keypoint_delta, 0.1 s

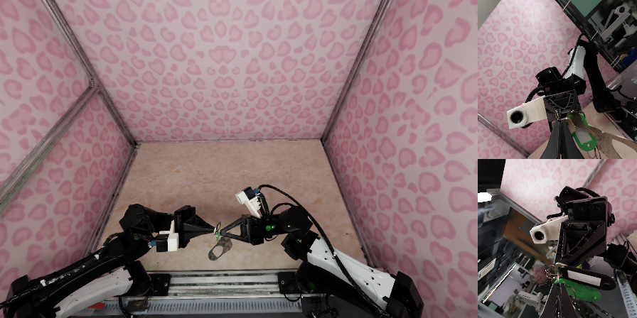R -42 545 193, -96 -19 -21, -27 82 50, 1. L -84 538 198, 96 -18 -20, -2 69 -72, 2. Camera 885, -1 77 64, 100 1 0

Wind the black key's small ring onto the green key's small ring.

R494495488516477479514469472 L505495488486469479486474473
